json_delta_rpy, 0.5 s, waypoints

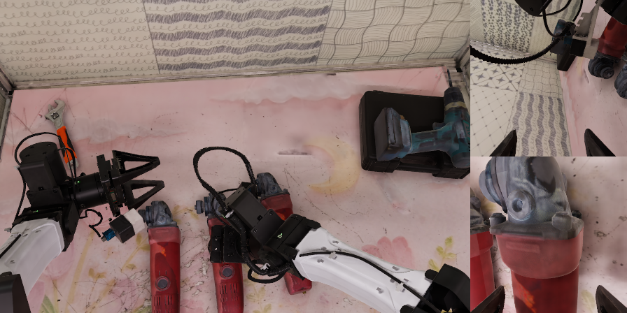R 301 65 50, 21 39 -90, 7 -92 -38, 82. L 393 204 191, 33 -94 -8, -27 -1 -96, 59. Camera 59 60 899, 46 0 -89, 0 -100 0

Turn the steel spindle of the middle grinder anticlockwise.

{"right": {"position": {"x": 1.5, "y": 7.6, "z": -16.6}, "rotation": {"roll": -0.5, "pitch": -0.6, "yaw": -0.6}}, "left": {"position": {"x": -0.4, "y": -0.1, "z": -0.7}, "rotation": {"roll": 0.0, "pitch": 0.1, "yaw": 0.0}, "grip": 0.64}}
